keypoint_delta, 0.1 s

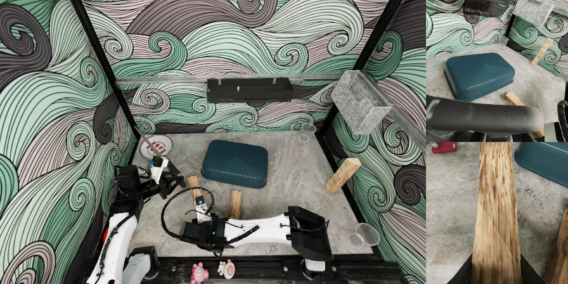R -65 797 302, -21 71 67, 95 0 30, 45. L -153 648 406, 79 25 55, 61 -28 -74, 27. Camera 897, -2 74 67, 100 3 0

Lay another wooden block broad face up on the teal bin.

R503499504542501512456500485 L500500500484507520517492480
